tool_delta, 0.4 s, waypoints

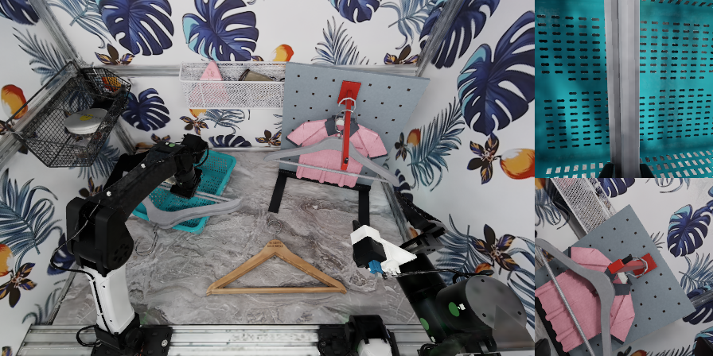R 202 374 220, -25 -2 97, 55 -83 12, 93. L -267 664 478, -19 95 25, 27 -19 94, 14. Camera 798, 0 78 63, 100 0 0

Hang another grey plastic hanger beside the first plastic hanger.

R500500500 L500500498501500500486
